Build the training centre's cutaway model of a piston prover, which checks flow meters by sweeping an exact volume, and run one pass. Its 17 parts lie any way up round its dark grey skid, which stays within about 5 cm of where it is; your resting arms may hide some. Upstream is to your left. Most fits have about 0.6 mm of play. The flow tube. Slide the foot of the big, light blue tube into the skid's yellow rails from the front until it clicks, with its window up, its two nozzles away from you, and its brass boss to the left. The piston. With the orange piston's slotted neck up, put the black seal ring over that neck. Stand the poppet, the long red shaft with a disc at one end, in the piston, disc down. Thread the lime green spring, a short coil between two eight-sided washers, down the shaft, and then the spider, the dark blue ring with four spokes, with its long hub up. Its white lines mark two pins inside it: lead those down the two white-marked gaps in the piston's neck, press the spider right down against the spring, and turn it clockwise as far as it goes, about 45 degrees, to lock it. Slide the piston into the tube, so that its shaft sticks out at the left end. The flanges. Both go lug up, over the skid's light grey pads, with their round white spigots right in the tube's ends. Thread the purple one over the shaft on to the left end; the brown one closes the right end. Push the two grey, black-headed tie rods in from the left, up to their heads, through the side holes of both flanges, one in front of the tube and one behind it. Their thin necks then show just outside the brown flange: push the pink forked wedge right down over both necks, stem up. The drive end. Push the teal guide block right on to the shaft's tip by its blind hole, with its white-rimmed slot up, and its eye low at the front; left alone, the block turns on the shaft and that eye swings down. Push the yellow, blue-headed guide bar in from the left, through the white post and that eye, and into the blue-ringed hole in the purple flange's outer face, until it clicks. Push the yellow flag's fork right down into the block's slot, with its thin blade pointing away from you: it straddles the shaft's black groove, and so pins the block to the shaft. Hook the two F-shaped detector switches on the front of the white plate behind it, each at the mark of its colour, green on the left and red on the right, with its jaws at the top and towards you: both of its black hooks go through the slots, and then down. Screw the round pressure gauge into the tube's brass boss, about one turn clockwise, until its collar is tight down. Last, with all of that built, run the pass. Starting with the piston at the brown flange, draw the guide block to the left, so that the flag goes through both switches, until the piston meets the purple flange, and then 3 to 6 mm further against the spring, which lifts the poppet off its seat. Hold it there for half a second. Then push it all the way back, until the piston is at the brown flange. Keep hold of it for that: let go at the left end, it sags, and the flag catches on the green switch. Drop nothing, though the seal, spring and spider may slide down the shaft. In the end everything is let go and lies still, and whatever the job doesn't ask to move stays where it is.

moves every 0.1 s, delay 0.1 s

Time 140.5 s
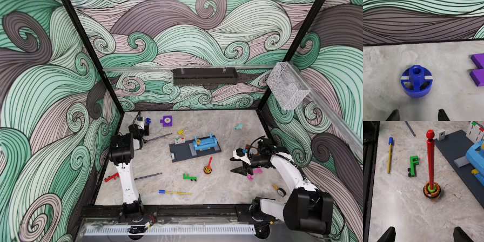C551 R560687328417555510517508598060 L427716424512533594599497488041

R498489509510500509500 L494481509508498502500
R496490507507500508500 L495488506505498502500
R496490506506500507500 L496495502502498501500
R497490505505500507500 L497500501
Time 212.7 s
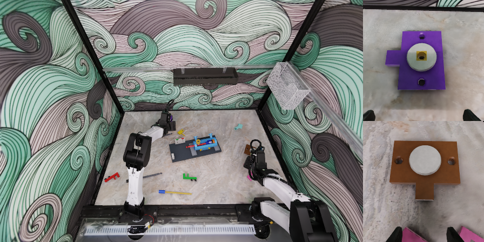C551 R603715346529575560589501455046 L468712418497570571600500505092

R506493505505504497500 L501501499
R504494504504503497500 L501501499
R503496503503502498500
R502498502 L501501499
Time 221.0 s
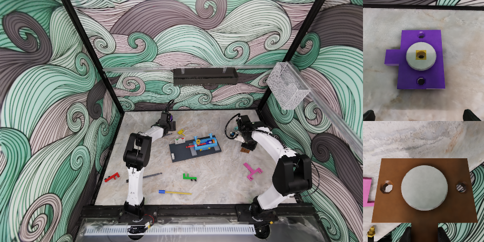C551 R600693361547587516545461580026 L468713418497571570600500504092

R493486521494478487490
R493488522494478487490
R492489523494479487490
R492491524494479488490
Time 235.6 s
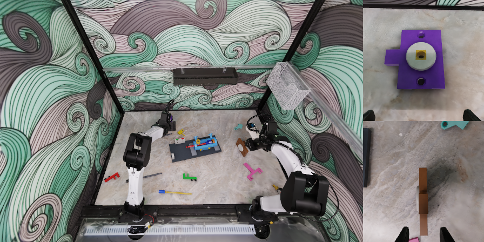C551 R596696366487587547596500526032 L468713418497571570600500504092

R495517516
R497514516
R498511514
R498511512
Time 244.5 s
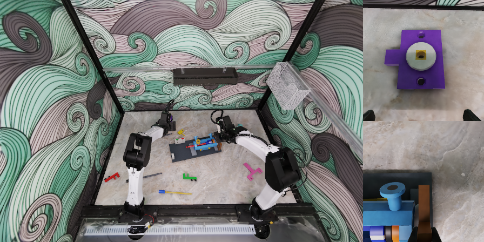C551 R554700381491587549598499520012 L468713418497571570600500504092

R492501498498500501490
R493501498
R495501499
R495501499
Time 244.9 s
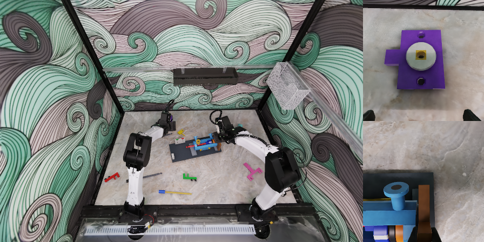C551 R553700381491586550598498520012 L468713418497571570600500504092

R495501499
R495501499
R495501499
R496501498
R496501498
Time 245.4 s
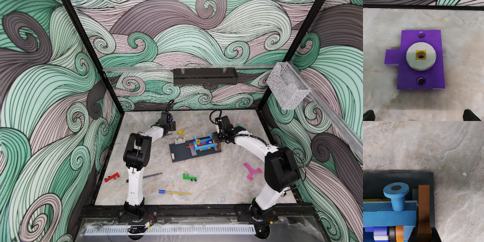C551 R553700381492587549598498519012 L468713418497571570600500504092

R497501498
R497501498
R498501498
R498501499
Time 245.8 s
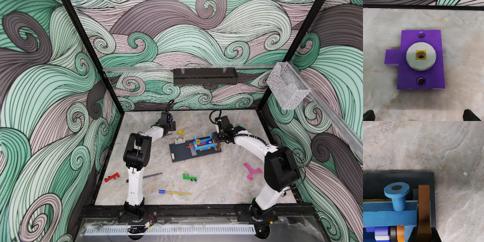C551 R553700381492587549598499519012 L468713418497571570600500504092

R498501499
R498501499
R498501499
R498501499
R499501499
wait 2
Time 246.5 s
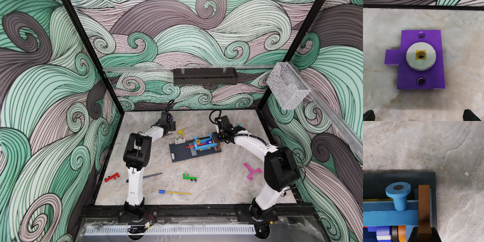C551 R552700381491587548598499519012 L468713418497571570600500504092

hold
R500501499500500500526
R500501499500500500526
R501500500500500499521
R506499501501502498500
R508498502502503497500
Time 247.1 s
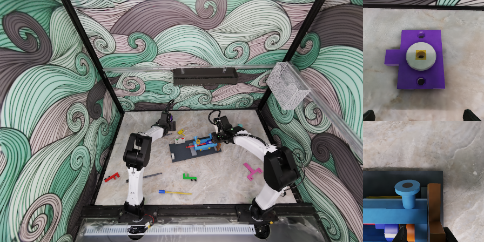C551 R550701380488588547598502522037 L468713418497571570600500504092

R507498503502502497500
R507498502502502497500
R506498502502502498500
R504498501
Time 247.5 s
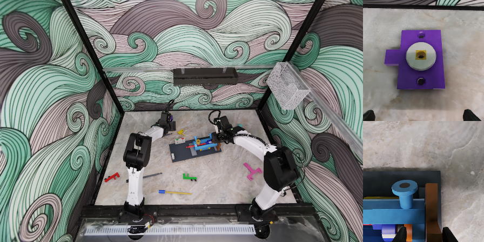C551 R551701380489588547598501521037 L468713418497571570600500504092

R502498501
hold
hold
hold
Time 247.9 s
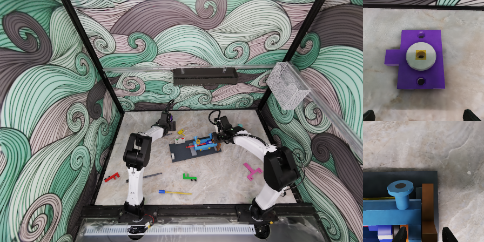C551 R552701381491587548598499520037 L468713418497571570600500504092

R499498500
R499497501
R499497501
R499497501
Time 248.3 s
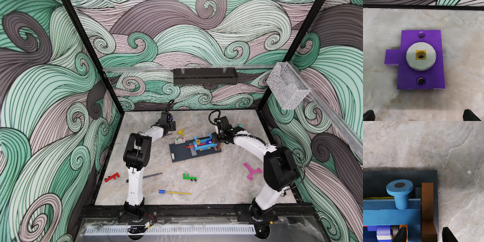C551 R552702380491587548598499520037 L468713418497571570600500504092

R499497501
R499497500
hold
hold
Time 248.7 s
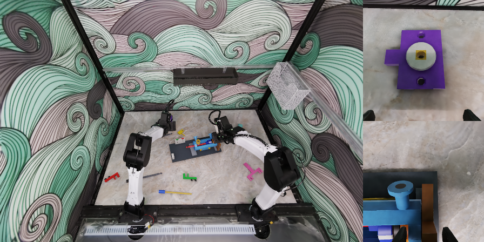C551 R552701381491587548598499520037 L468713418497571570600500504092

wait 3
L500510507
L500517513
L500522516
L499523517
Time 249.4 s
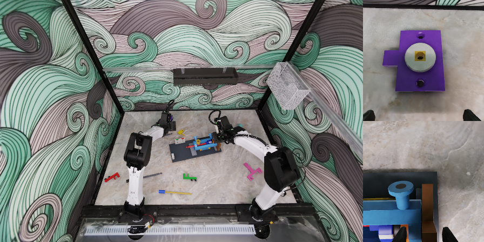C551 R552701381491587549598499520037 L468715419497571570600500504092

L498518515
L497511516
L497507516
L497507514
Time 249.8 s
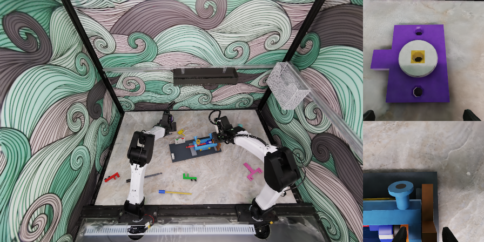C551 R552701381491587549598499520037 L468720422497572570600501504092

L498509513
L498510511
L498511512
L497509510
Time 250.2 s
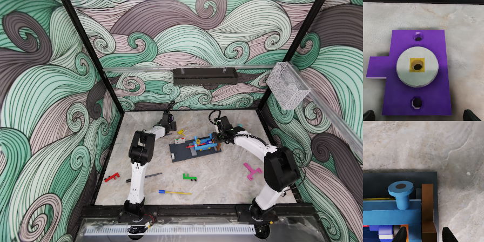C551 R552701381491587549598499520037 L468722425497571570600500504092

L497507509
L497505507
L497504506
L497504505
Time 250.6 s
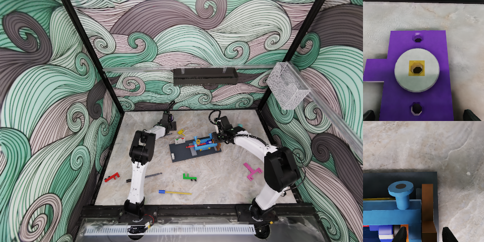C551 R552701381491587549598499520037 L468723426497571570600500504092

L497505505
L498504504
L499503502
hold
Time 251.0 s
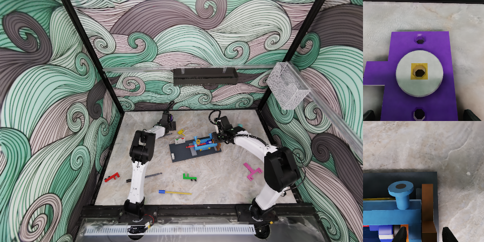C551 R552701381491587549598499520037 L467724427497571570600500504092

hold
hold
hold
L500501500500500500460
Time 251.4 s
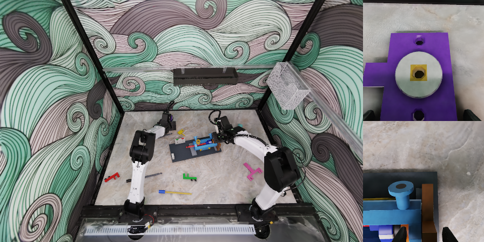C551 R552701381491587549598500520037 L468724427497571571600500504092

L500501500500500500460
L500501500500500500460
L500501499499500500460
L500501499499500500460
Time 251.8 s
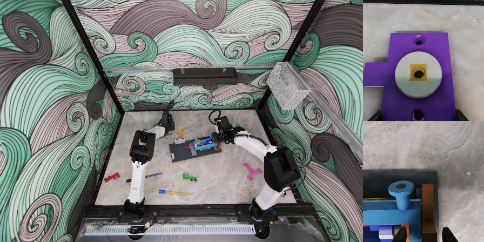C551 R552701381491587548598500520037 L468724427497571571600500504072

L500501499499500500460
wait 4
L500486499
R500500501 L500471499
L499471499
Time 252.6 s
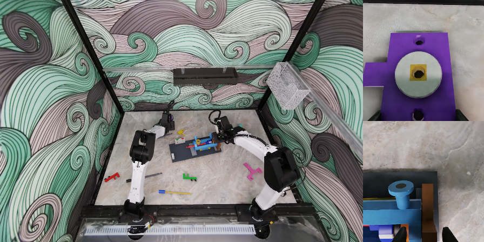C551 R552701381491587548598500520037 L468724427497571570600500504072

L504460494502501501490
L508448490504502503490
L511438486505503504490
L512429484507503505490
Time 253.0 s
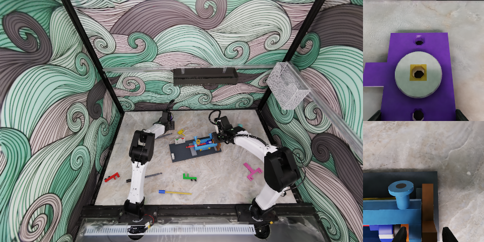C551 R552701381491587548598500520037 L468720425497575567600502503072

L515427481507503506490
L514431478507503508490
L512437476506503509490
L510441475506503510490
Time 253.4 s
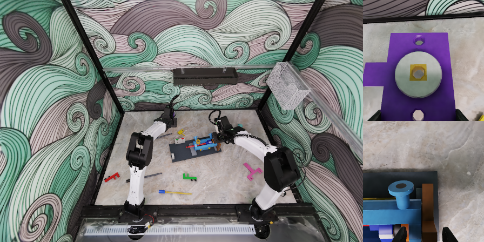C551 R552701381491587548598500520037 L473705420497572569600506498072

L508442473505502510490
L508442472505502511490
L509441471506502511490
L509439472507503511490
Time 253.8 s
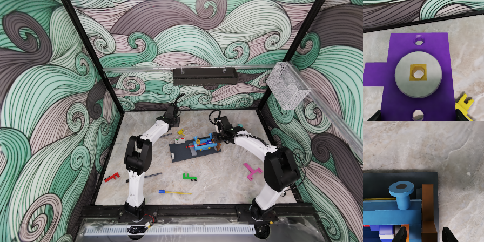C551 R552700381490587549598500520037 L478694413494572569599515493072

L510436472508503511490
L510434472509503510490
L510433472510503510490
L511435470510503511490
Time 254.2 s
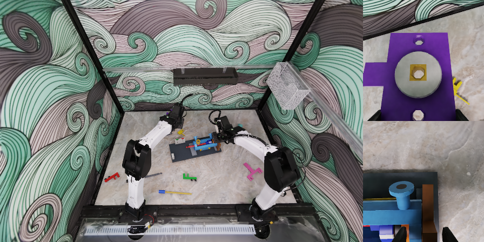C551 R552700381490587549598500520037 L484684405491571570596526486072

L511438468509503512490
L510440467509503512490
L510445464509503513490
L509449462509503514490
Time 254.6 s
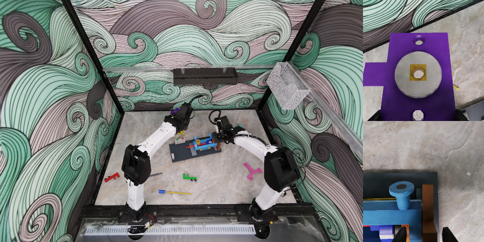C551 R552700381490587549598500520037 L491673396489568573591537480072

L509451462510503514490
L510457461510503514490
L509462460510503514490
L508466460510503514490
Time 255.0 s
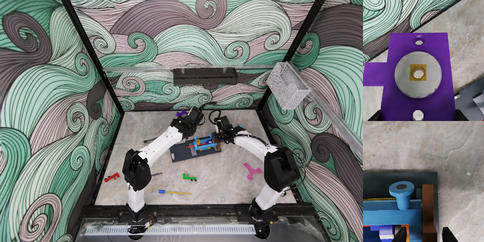C551 R552700381490587549598500520037 L500667384486564575582550473072

L507475460511503514490
L506484461510503514490
L504491461510503515490
L504497465510502514490
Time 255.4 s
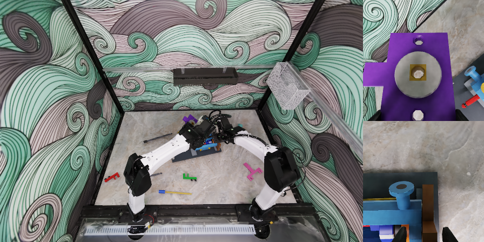C551 R552701381490587549598500520037 L508667372484560579572562467072

L503501467510502513490
L503503469510501512490
L503507471510500510490
L503512473510500509490
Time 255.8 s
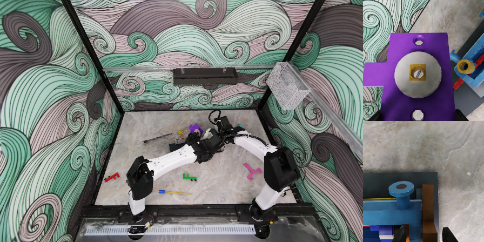C551 R552701381491587548598500520037 L514673361483555582559572463072

L503520475510500510490
R501494496 L504526477509500510490
R502488492 L506526479509500509490
R503482489 L506524480510501507490
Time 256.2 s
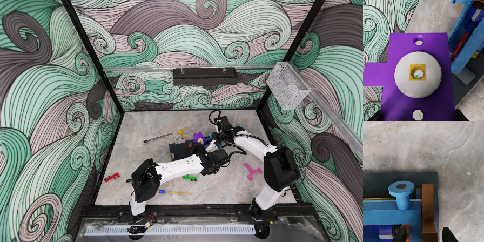C551 R552701380491587548598500520037 L517683352481552583549579462072

R503475488 L504524482510500506490
R503469487 L503526483510500505490
R502468487 L504527485510500505490
R502476489 L500515490510500503490
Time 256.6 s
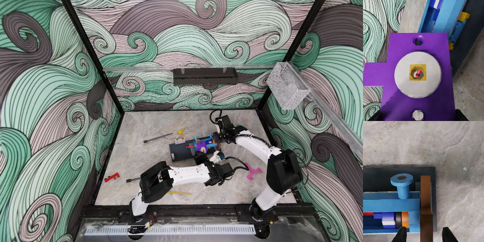C551 R553696378491588547598499520037 L521695345480549585541583461072

R496475485499495500508 L497501496509499501490
R490470482497490499508 L495489501509498499490
R481465478496483499505 L495485503510498498490
R476464474496478499500 L495485503509498499490
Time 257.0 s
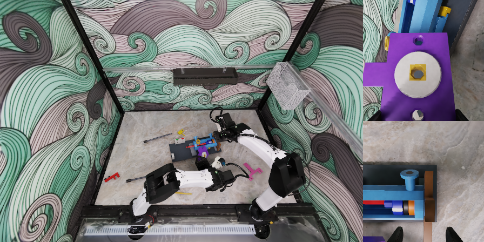C551 R551689376489588546597499524044 L522701342480549585538584461072

R476470470494475498500 L495486503509499500490
R476476468493474498500 L494487502507499500490
R476480468492474497500 L495489501506499500490
R476486469492473497500 L498490501504500499490
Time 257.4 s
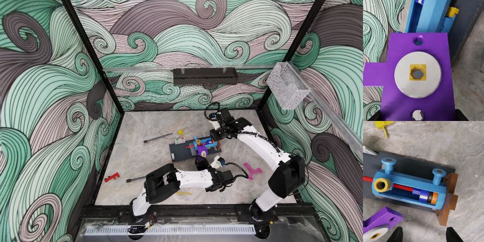C551 R542679370479589540589500546045 L521700343479544587539586466072

R476494469491473496500 L499491500
R476500469490473496500 L499493500
R484503476491480497500 L500495500
R486503478492482497500 L501498500
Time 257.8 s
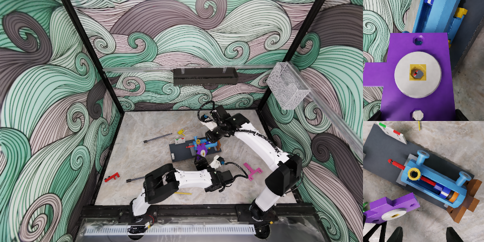C551 R534674364472592529575502566045 L521697343479541589540586469072

R487504479493483497500
R485503479494483498500 L500502499
R489503483495487499500 L500502500
R492504485495489499500 L500502500
